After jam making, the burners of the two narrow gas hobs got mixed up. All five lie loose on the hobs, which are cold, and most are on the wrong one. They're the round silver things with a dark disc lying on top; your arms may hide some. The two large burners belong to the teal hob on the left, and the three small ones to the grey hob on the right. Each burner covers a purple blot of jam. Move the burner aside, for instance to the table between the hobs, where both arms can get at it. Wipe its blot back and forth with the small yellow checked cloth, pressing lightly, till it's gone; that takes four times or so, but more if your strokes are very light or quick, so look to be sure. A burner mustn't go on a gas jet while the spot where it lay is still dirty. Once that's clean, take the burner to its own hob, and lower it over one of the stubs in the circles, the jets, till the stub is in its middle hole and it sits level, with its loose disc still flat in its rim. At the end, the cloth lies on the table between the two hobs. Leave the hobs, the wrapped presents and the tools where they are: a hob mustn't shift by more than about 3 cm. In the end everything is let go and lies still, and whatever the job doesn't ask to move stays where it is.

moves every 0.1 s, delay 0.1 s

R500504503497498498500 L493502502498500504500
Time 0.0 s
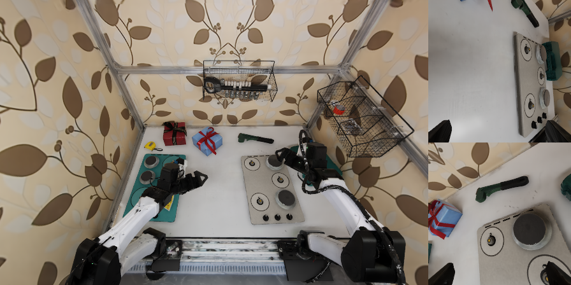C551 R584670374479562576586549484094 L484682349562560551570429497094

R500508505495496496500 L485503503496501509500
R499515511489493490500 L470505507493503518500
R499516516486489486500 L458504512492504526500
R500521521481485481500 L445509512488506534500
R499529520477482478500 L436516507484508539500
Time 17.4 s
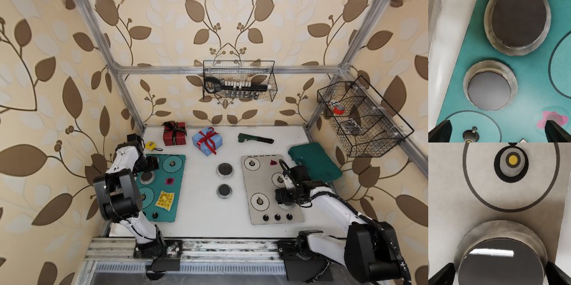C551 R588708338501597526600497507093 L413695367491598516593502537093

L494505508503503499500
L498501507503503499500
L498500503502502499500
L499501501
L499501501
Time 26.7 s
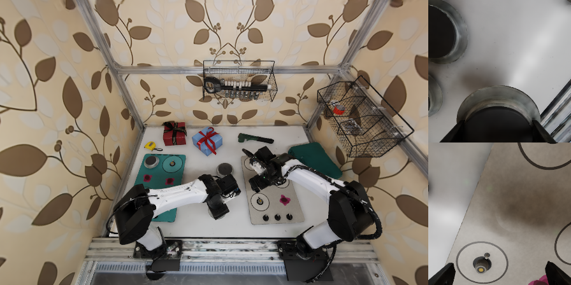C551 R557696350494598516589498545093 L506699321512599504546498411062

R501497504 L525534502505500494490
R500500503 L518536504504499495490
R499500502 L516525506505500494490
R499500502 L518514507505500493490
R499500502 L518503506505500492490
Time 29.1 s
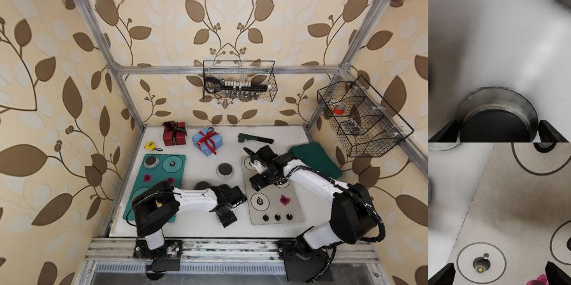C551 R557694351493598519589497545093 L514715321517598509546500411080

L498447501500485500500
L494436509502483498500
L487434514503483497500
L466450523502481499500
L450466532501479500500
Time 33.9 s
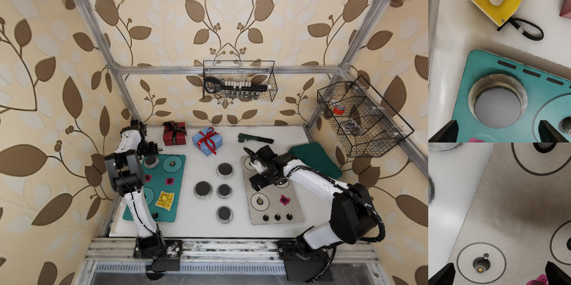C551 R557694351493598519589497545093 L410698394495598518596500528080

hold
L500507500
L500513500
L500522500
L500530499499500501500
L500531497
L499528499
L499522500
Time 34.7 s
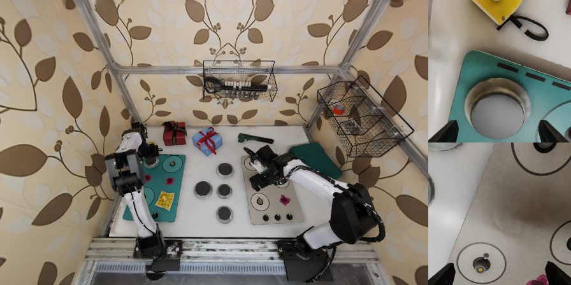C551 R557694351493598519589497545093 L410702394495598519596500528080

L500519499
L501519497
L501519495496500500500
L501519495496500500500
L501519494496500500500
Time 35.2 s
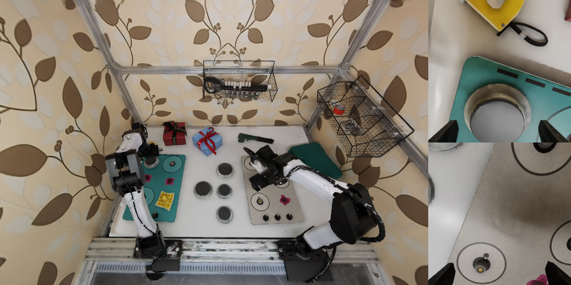C551 R557694351493598519589497545093 L409703395494597522596500528080

L501518495496500500500
L501514497497500500500
L500510498
L501505499
hold
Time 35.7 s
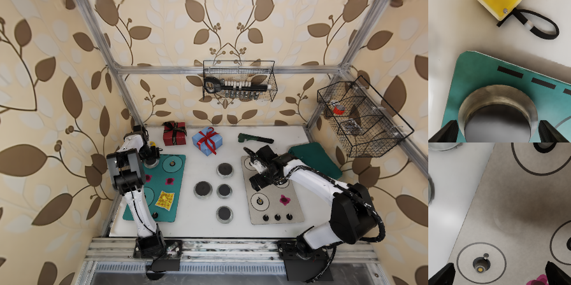C551 R557694351493598519589497545093 L410707394494598519596500528080

hold
hold
hold
L500500500499500500474
L500500500500500500474
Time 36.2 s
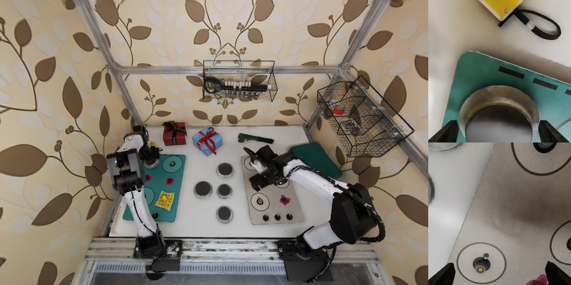C551 R557694351493598519589497545093 L409707394494598519596501528080

L500500500500500499486
L500499500500500499493
L501499500500500499493
L501499500500501500493
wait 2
L501491500500503499490
L501482500500506500490
L506469495500510500490
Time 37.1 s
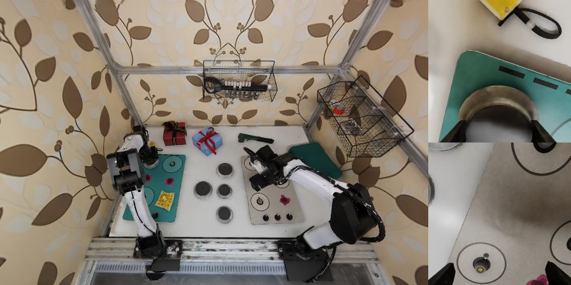C551 R557694351493598519589497545093 L409707394494598518596501527062

L510457493501513500490
L524457480502517500490
L535456470504520500490
L550462458506524500490
L559473451505527499490
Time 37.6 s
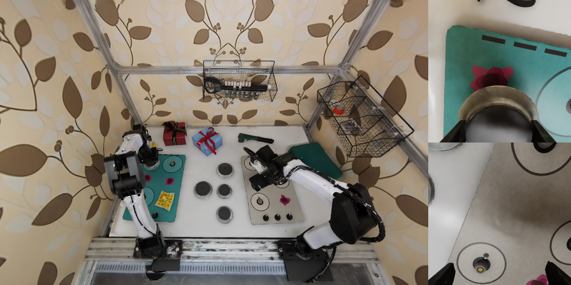C551 R557694351493598519589497545093 L416700385497599514599501511062

L561482450505528499490
L559486453506528499490
L557486456507527499490
L557486456508527499490
L557487455507526499490
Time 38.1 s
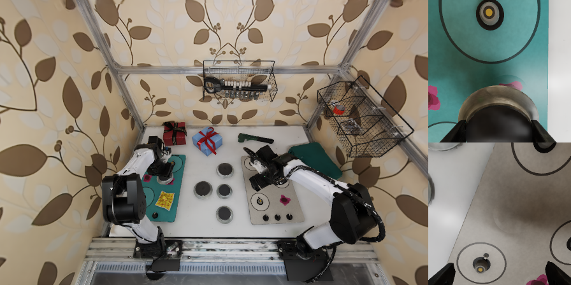C551 R557694351493598519589497545093 L438697364503599512598499480062

L557489453506526498490
L557491451505525498490
L556493448504524498490
L555494446503523498490
L553495447502521498490
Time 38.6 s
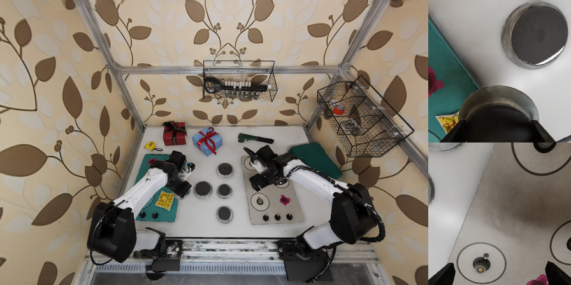C551 R557694351493598519589497545093 L465694341510598514580500440062

L546501453502515499490
L539508459502510499490
L526524472
L519535485503496498490
L511539498504494497490
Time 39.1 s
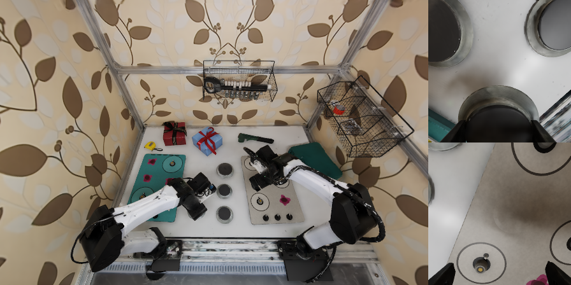C551 R557694351493598519589497545093 L482700320512599508562499421062

L510538506505494496490
L511526510507496494490
L512516512507497494490
L512505512507498494490
L510500510506498495490
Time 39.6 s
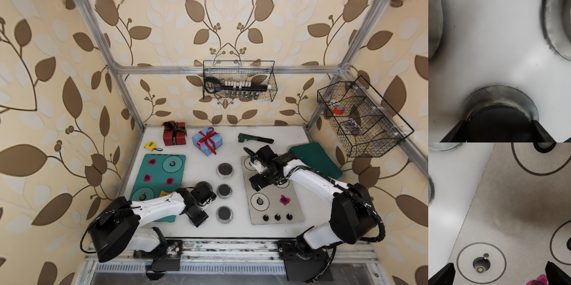C551 R557694351493598519589497545093 L481714319510599508565500424062

L506500506504498496490
L503500503503499498490
L502499502502499498490
L501500502
hold
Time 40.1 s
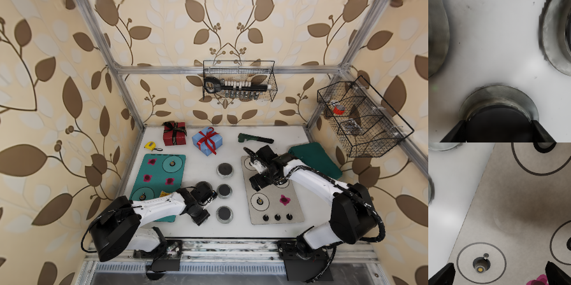C551 R557694351493598519589497545093 L484714321514598512565500424062

hold
hold
hold
hold
L499500499500500500519
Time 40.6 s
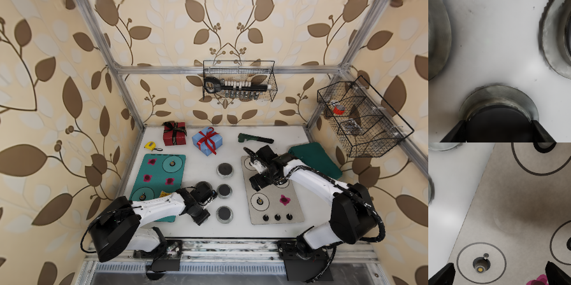C551 R557694351493598519589497545093 L484714321515598513566500425062

L499500499500500500519
L499499500500500500514
L501498501
L501497501
L501497501
L501489501501499500500
L501480501
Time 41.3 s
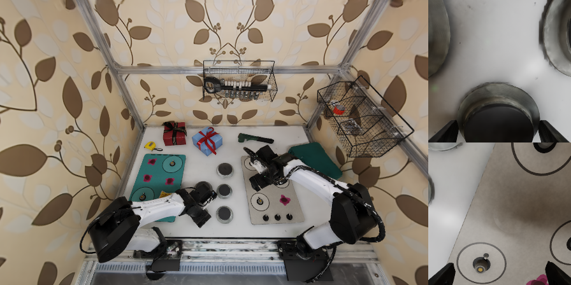C551 R557694351493598519589497545093 L484714321514598513566500425080

L498464502500498500500
L496451503500497500500
L480453506499496501500
L465462507497496503500
L442480512495496505500
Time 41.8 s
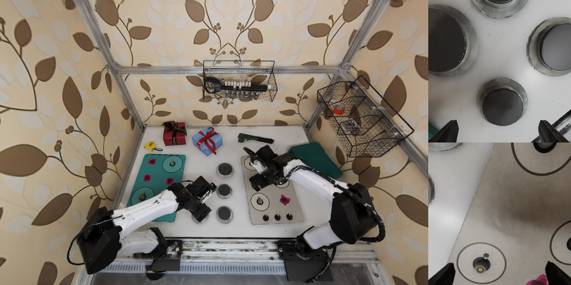C551 R557694351493598519589497545093 L483699325518597518569501428080

L433491514495499504500
L428496517496502503500
L431497518497505501500
L441498517497508500500
L450497519498510498500
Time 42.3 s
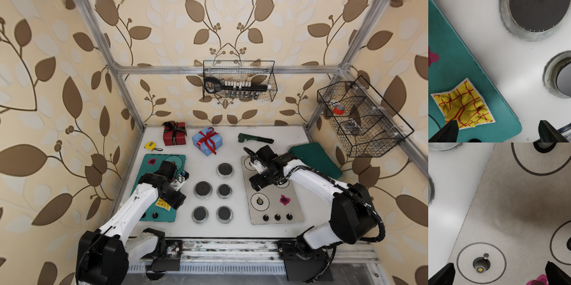C551 R557694351493598519589497545093 L453695334509598517581502441080

L466497516499512497500
L477497513500511497500
L492497507501510497500
L500497504501508497500
L504497503500506497500
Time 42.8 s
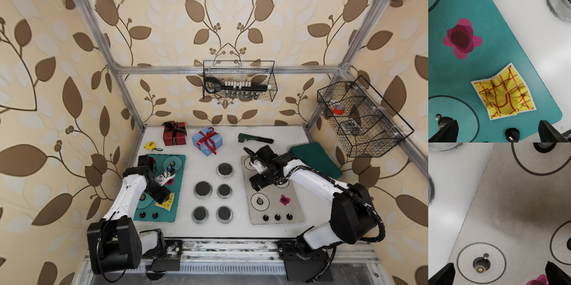C551 R557694351493598519589497545093 L439695339510598515578502438080

L504497503500504497500
L504497503500503497500
L504498502500503496500
L503499501499502497500
L502499500
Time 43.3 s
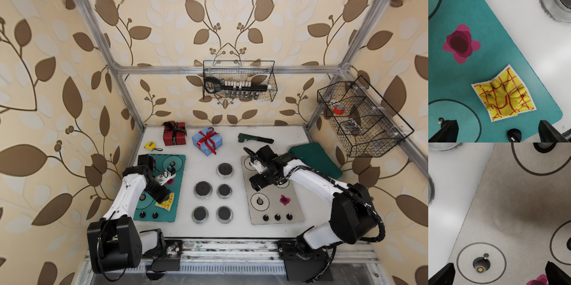C551 R557694351493598519589497545093 L439694339512598515576501435080

hold
hold
hold
hold
hold
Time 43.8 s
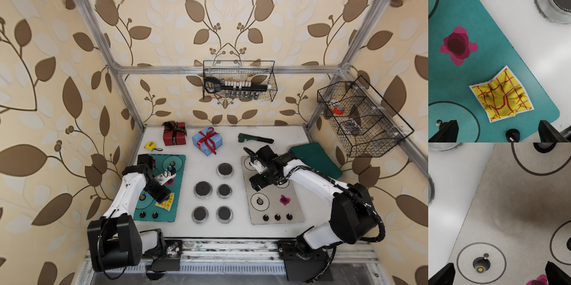C551 R557694351493598519589497545093 L440694339513598514575499434080

hold
L501508499501500500482
L501515497501500500482
L502526496501500500490
L502532495
L501528499
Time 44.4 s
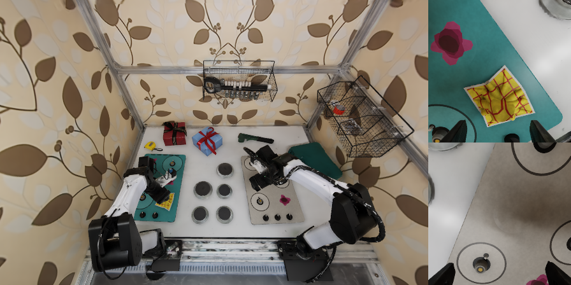C551 R557694351493598519589497545093 L440697338514598514575499434063

L501522503
L500513505
L501508503
L501506501
L501506499
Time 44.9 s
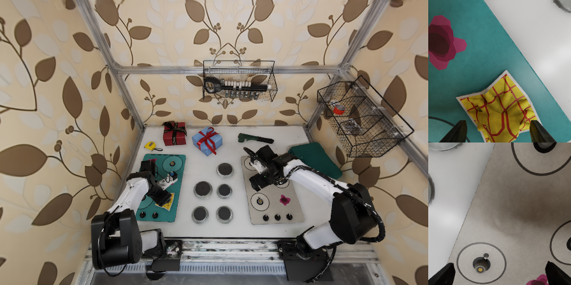C551 R557694351493598519589497545093 L440704338513598515575500434063

L501506497
L502506496
L502505497
L501502499
hold
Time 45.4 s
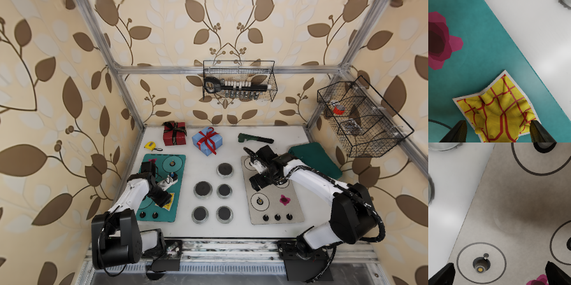C551 R557694351493598519589497545093 L440705338513598515575500434063

hold
hold
hold
L500500499499499500460
L500500499499499500460
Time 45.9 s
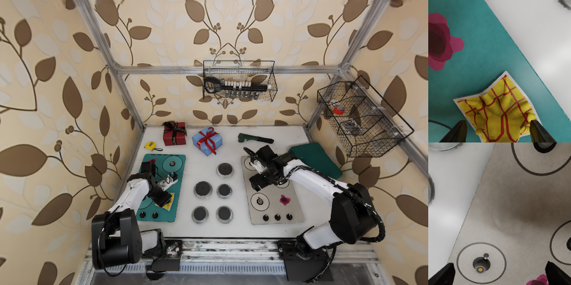C551 R557694351493598519589497545093 L440705338513598516575500434053

L500500499499499500460
L499501500500499500468
L499501500500499500468
L499501500499500500468
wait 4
L500492500500496500490
L500483500500492500490
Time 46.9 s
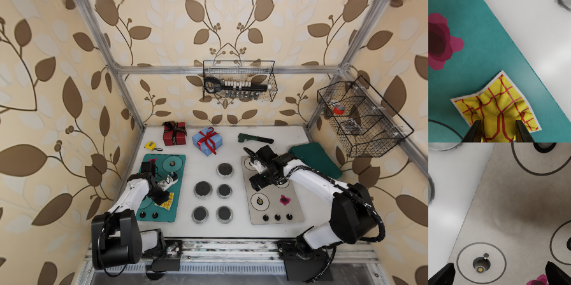C551 R557694351493598519589497545093 L440705338514598515576500435034

L497469506500486500490
L492456513500481501490
L483460530501477501490
L476472538499474501490
L467489549497469501490
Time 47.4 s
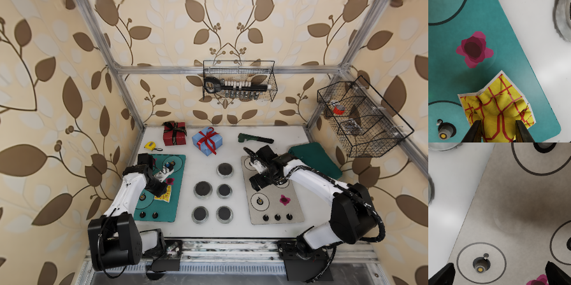C551 R557694351493598519589497545093 L438694345512597520586500449034

L459496559497464501490
L455496569499461502490
L452494575502460503490
L452493576502460504490
L452494573502460503490
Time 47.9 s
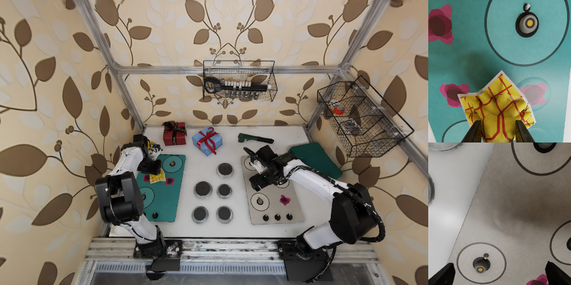C551 R557694351493598519589497545093 L425694370504598518599498489034

L457497562501466503490
L461500550499471502490
L472505529498481502490
L480509515498488502490
L488508501497493502490
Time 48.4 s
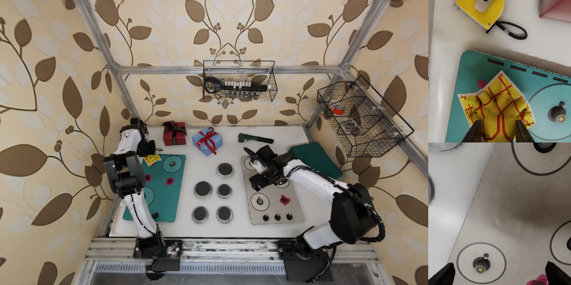C551 R557694351493598519589497545093 L412695394497598521597498523034

L490503500498496502490
L490500501499497503490
L490499502499497503490
L490499502499498503490
L490499502499498503490
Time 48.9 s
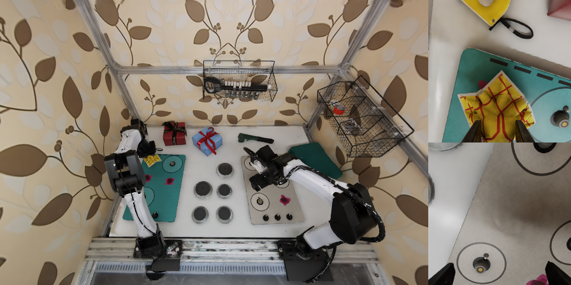C551 R557694351493598519589497545093 L412696394497598519597498526034

L492499500500498503490
L494499499
L497500499
hold
hold
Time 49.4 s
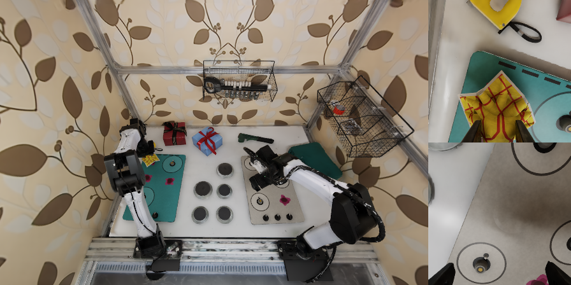C551 R557694351493598519589497545093 L409696394494598519596501528034

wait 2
L501508500499500499490
L501516500
L502525500498501498490
L502532499497501498490
L502531500498501498490
L502527501
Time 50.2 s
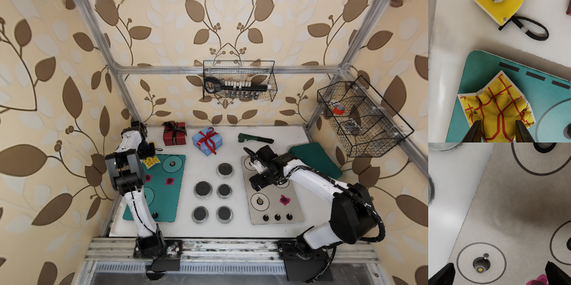C551 R557694351493598519589497545093 L409702394494598517596501528034

L512517501
L523510500
L511510499
L497510498
L487510497498502497490
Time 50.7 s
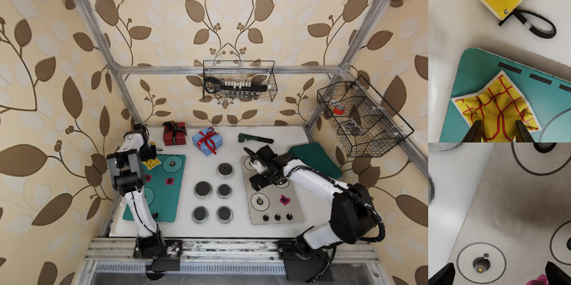C551 R557694351493598519589497545093 L410705394493598518596502529034

L479510498498502497490
L493510498498502498490
L511510496497503499490
L530510494496503499490
L538510493496503499490
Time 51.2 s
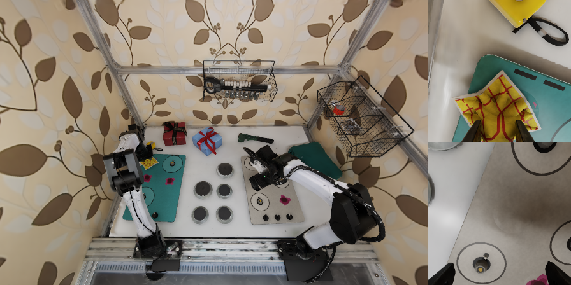C551 R557694351493598519589497545093 L406705394494598519595500531034

L524510492496503498490
L508510491496503496490
L492511490496502496490
L484510491496503495490
L497510491495503497490
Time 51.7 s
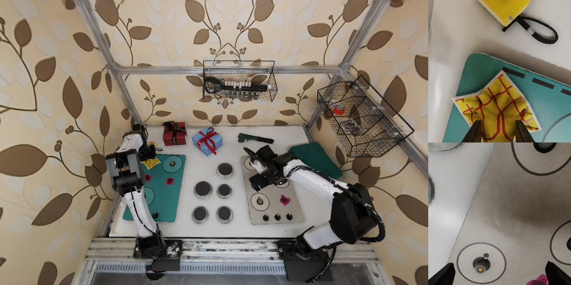C551 R557694351493598519589497545093 L408705394493598520595501530034

L513510493495503498490
L530510493495504499490
L537510492495503499490
L523510491495503498490
L508511491495503496490
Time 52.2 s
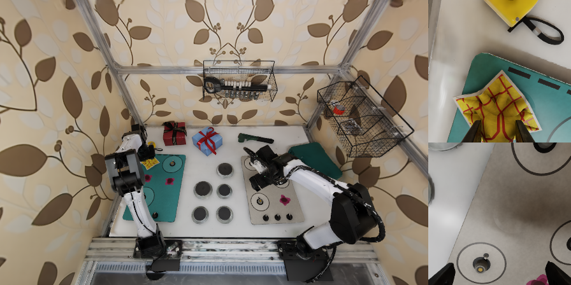C551 R557694351493598519589497545093 L408705394491598520595503530034

L492511491495502495490
L484510492495503495490
L496510493495503496490
L513510493496503498490
L530510493496503499490
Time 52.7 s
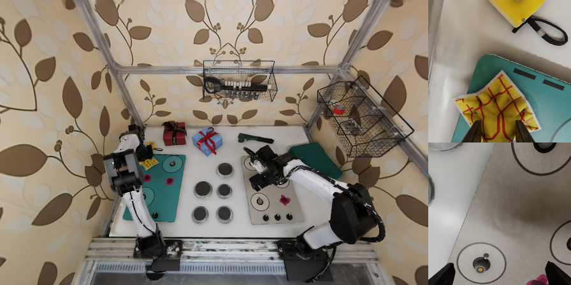C551 R557694351493598519589497545093 L406705394494598520595499531034

L538510492496503499490
L523510491495503498490
L508511491495503496490
L491511491495502495490
L483510492495503495490
